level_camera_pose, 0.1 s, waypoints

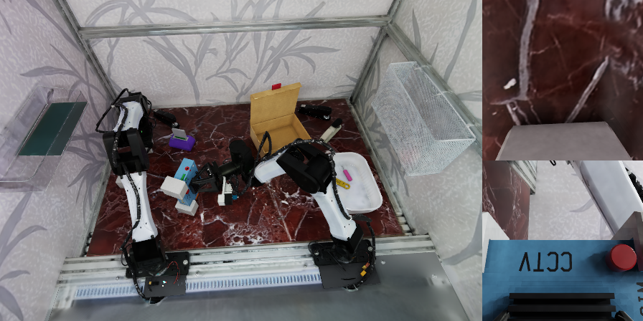R -162 750 417, -90 6 -44, -3 -100 -6, 64. L -421 842 670, -19 98 3, -15 -6 99, 67. Camera 872, -1 82 57, 100 2 0
R459687354410506456497400494064 L395711418481598503485494599067

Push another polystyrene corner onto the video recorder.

R459688354410505457497400494022 L407693415484597516525488596026
